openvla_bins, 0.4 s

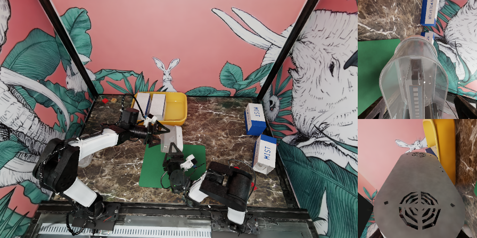R -39 138 794, -19 -79 59, -34 62 71, 61. L -72 84 818, 93 19 31, 36 -61 -71, 94. Camera 878, 0 -60 -80

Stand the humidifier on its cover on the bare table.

128 128 128 128 128 128 54 130 129 128 128 128 128 255
